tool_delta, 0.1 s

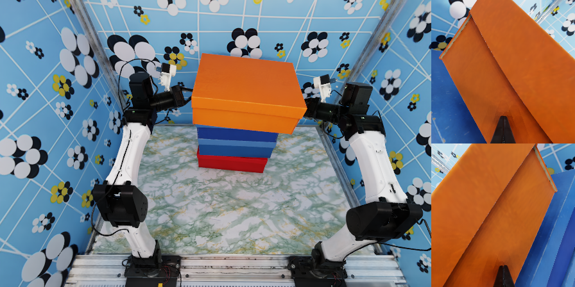R 274 462 553, -76 25 60, 58 67 46, 0. L -76 433 588, 86 7 50, 42 -66 -63, 0. Camera 885, 0 77 63, 100 0 0

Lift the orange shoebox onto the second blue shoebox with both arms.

R531466530514503486500 L502507533487490500500
